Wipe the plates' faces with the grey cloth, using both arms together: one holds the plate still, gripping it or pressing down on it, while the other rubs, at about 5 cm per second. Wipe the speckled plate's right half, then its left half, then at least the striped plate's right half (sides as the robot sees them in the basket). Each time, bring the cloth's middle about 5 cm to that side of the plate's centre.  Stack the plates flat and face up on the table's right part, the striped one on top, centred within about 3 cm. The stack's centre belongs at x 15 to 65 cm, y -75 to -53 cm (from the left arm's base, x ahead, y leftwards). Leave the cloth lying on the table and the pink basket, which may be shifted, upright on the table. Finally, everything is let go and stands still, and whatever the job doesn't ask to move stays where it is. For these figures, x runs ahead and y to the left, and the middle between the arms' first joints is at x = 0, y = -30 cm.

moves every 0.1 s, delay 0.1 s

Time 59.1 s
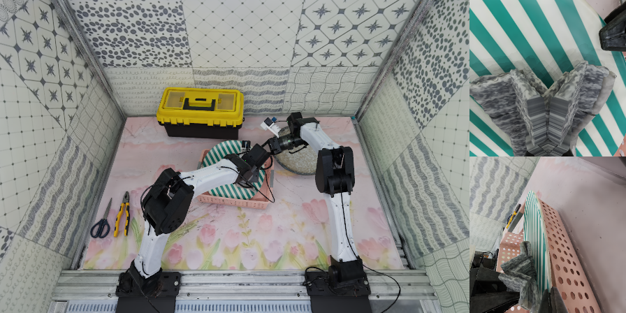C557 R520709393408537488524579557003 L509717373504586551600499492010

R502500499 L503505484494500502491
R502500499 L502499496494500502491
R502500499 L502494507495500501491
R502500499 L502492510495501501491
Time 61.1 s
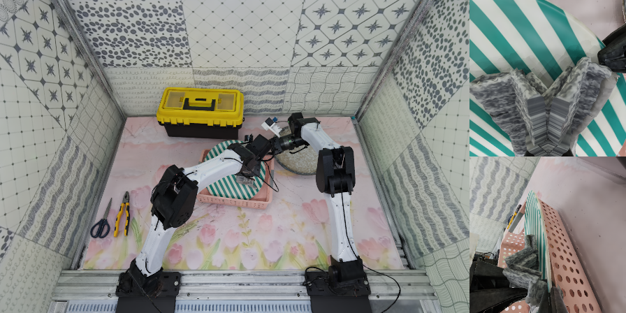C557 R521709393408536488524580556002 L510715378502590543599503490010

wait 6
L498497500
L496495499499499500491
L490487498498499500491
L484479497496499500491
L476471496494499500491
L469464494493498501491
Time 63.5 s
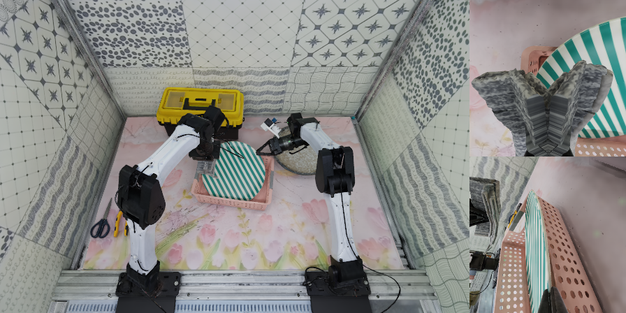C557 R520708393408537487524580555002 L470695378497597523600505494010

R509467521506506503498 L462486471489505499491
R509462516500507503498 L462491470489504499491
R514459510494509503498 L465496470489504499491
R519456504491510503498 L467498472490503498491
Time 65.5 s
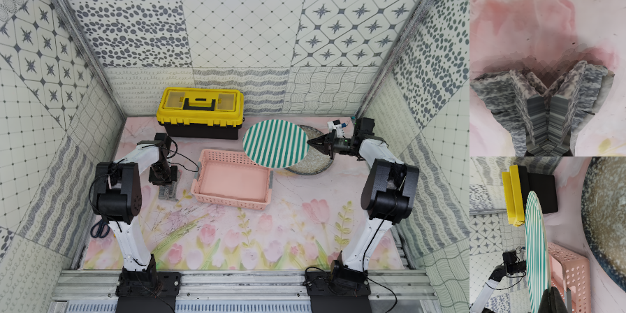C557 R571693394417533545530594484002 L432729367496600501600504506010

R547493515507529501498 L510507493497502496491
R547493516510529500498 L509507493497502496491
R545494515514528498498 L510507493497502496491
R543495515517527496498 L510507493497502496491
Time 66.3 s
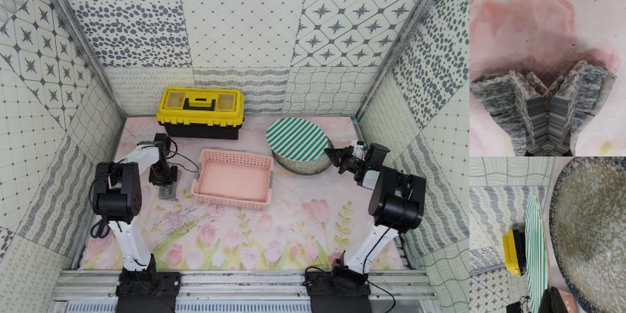C557 R590707394444529578519596478002 L432729367496600501600503506010

R520514508516511490498 L510507492497502496491
R514514505511508493498 L510507492497502496491
R510506504509506494498 L510506493497502496491
R507501502507505496498 L510507492497502496491
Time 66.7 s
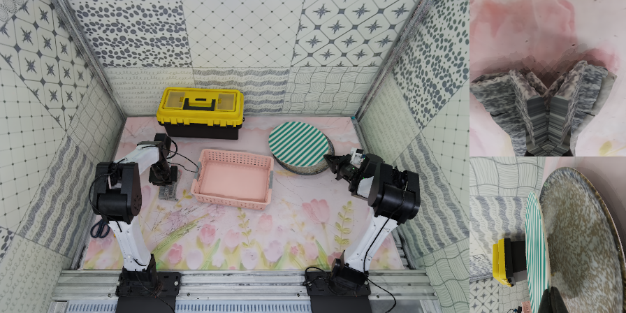C557 R591718394448529580521595478002 L432729367496600501600503506010

R506500501506504496498 L510507492497502496491
R506501501505504497498 L510507492497502496491
R505502500504504497498 L510507492497502496491
R505501500504503497498 L510507492497502496491
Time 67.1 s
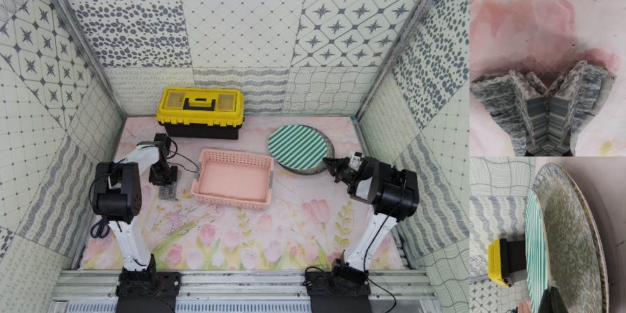C557 R591721393448531580520595476002 L432729367496600501600503506010

R505499501505503497498 L510507492497502496491
R505499502505503497498 L510507492497502496491
R504500501504503498498 L510506492497502496491
R503502500503503498498 L510507492497502496491
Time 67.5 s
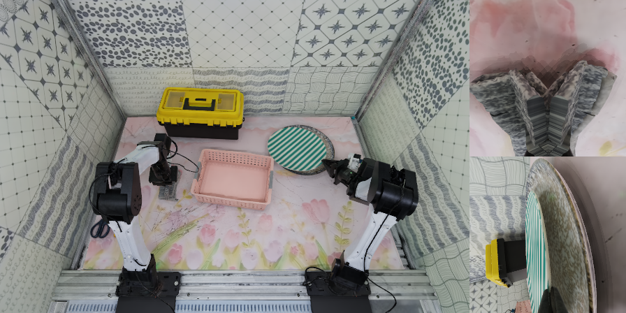C557 R591722392448531580519595476002 L432729367496600501600503506010

R503502499503503498498 L510507492497502496491
R504502499503503498498 L510507492497502496491
R503501499503503498498 L510506492497502496491
R504501499503503498498 L510506492497502496491
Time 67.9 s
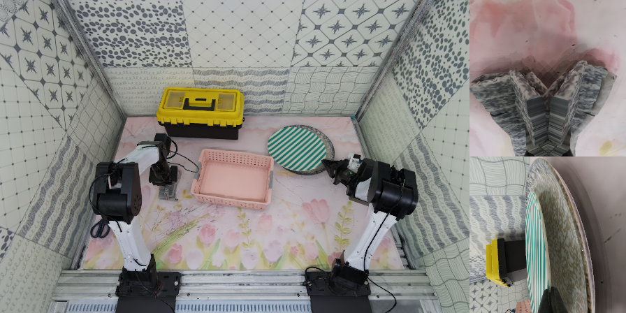C557 R591722392448530580519595476002 L432729367496600501600503506010

R504501499503503498498 L510507492497502496491
R504501499503503497498 L510506492497502496491
R504500500502503497498 L510506492497502496491
R504499502502502498498 L510507492497502496491
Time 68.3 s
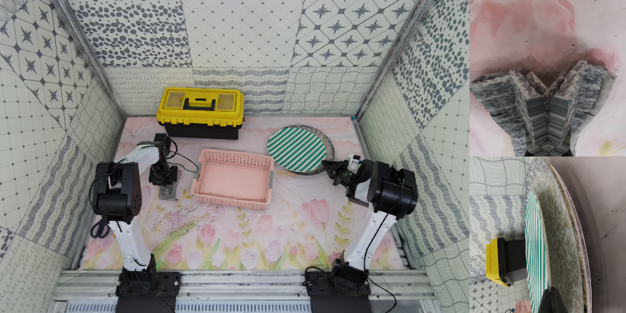C557 R590723392448530580519595477002 L432729367496600501600503506010

R505499503502502498498 L510506492497502496491
R505499503502502498498 L510506492497502496491
R504498503501502498498 L510506492497502496491
R503498502 L510506492497502496491
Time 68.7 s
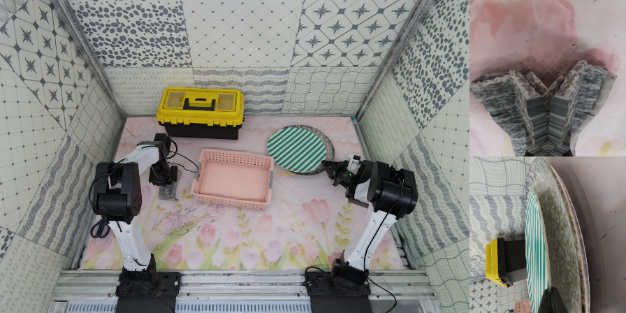C557 R591723392449530581519595477002 L432729367496600501600503506010

R502498501 L510507492497502496491
R502499501 L510507492497502496491
R502498501 L510506492497502496491
L510506492497502496491
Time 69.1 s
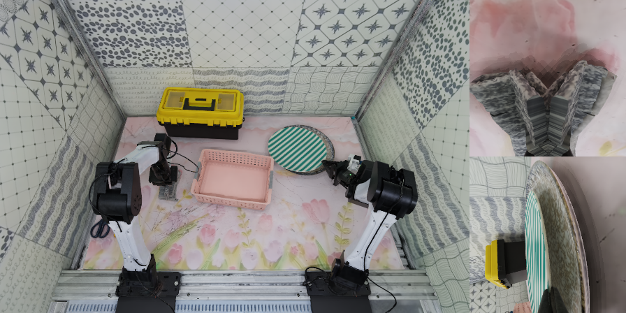C557 R591723392450530581520595477002 L432729367496600501600503506010

L510506492497502496491
L510506492497502496491
R502498501 L510507492497502496540
R504498501 L510507492497502496540
R508499503499500499498 L510507492496502496540
R511500506 L513507489495502496540
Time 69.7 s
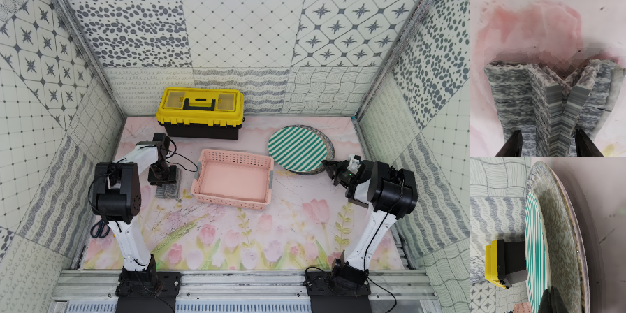C557 R592723392450530581521595478002 L430729368496600503600504508063

R512501506498500499498 L512507489495502496536
R511503505 L515507488495503496517
R507504503494500495517 L516508486494503495500
R503505501490499491517 L516508486494503495500
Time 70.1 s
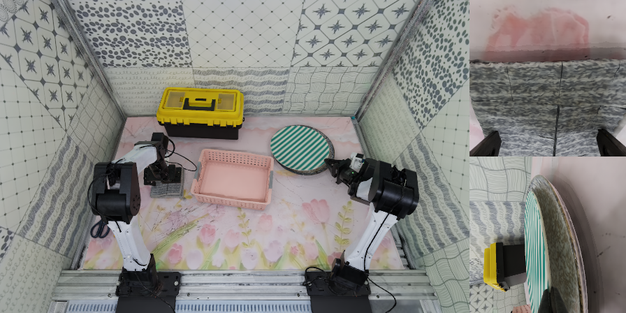C557 R595723394452533581524594476012 L429729369496600504600504508088

R501504500485499487514 L516504486494503496500
R500506497481500483500 L516501486494503496500
R499505494481499484500 L516491485494503496500
R499504491483498486500 L516481487494503496500
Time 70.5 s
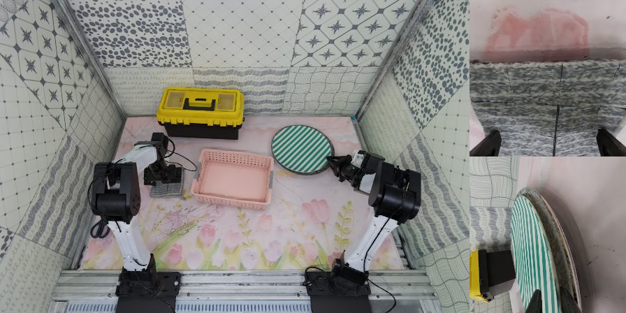C557 R597723395459549577536586464019 L429729369496600504600504508088

R503501486487497490500 L514468486495504496500
R507498483490498494500 L513456485495503496500
R511492480494498497500 L509448482496503496500
R515488478496498500500 L507442480497503496500
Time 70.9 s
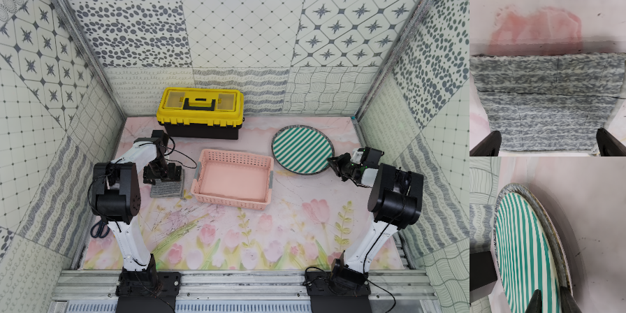C557 R598723391463560571544578456019 L430723368496600501600504508088

R512487480497498501500 L504440476497503496500
R503487483498497502500 L503442473497503496500
R491481481498496503500 L502448472496503496500
R487474476498496504500 L501452472496502496500
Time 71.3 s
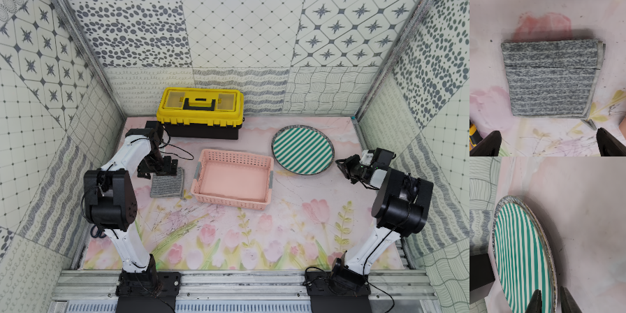C557 R604718387466562571545577455019 L428709366496600503600504507088

R486468469498497504540 L504461475496503496500
R485469465497497505540 L506468477496503496500
R486474462496497505540 L508476480496503496500
R486481464495497506531 L509480483497502496500
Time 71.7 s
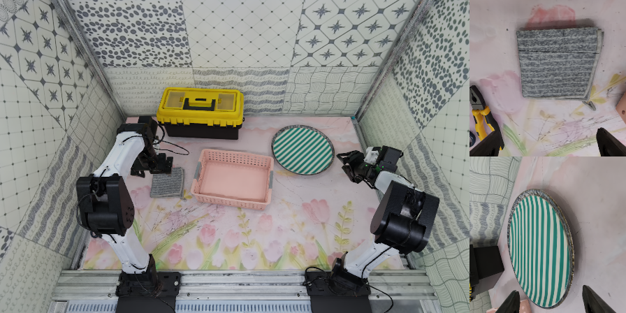C557 R602705381467560573547577458067 L427703363496600501600504506088

R485489468494497506521 L509482485498502496500
R486493472495497507506 L509483487499502496500
R487496475495497507500 L509483488499502496500
R488496477495497506500 L509483488500502496500
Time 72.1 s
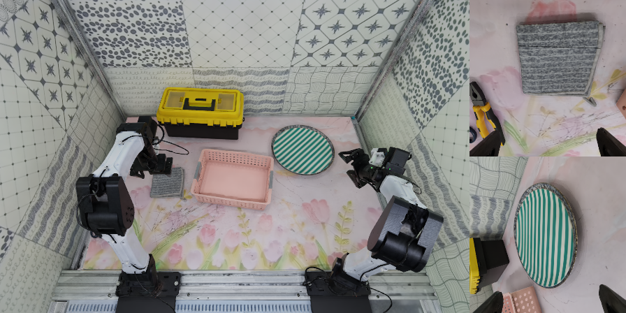C557 R601700374466560572547577457088 L427703362496600499600504506088

R488496481496497506500 L508484490500502496500
R488496483497497506500 L507489492499501497500
R490498485497497506500 L505496495
R490498485497498506500 L503502497
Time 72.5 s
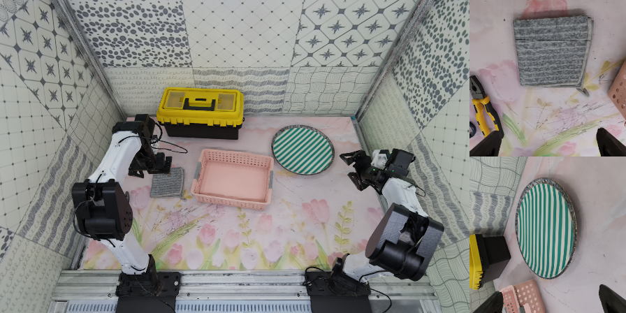C557 R600697371466561572547577457088 L428698360500600500600500505088

R490498486497498505500 L501503498
R490497486497498505500 L500503500
R490499488497498505500 L500503501
R491502490497498505500 L500503501
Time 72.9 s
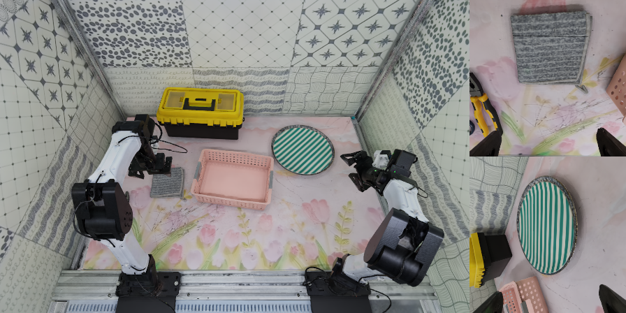C557 R600695369466561572547577457088 L429698360500600499600500505088

R492503491497497505500 L500503501
R492503492497497505500 L500503501
R492503492498498505500 L500503501
R492502494498498505500 L500503501
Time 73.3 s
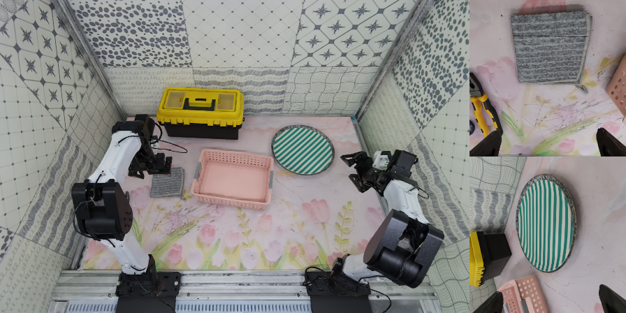C557 R599695368465561571546577456088 L429698360500600499600500505088

R494502495498498504500 L500503501
R496501496499499503500 L500503501
R498501497 L500502501
hold
